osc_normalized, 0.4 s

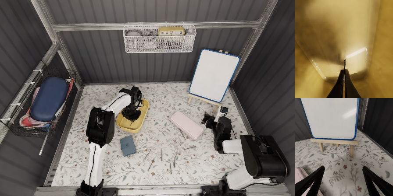R 388 -343 90, 92 -19 -35, -25 -96 -13, 90. L 407 146 33, -2 1 -100, -46 -89 0, 2. Camera -102 39 890, 62 1 -78, -1 -100 -2

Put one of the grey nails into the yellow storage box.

[0.000, 0.000, 0.000, 0.000, 0.000, 0.000, -1.00, 0.001, 0.004, -0.007, -0.004, -0.010, 0.002, 0.36]
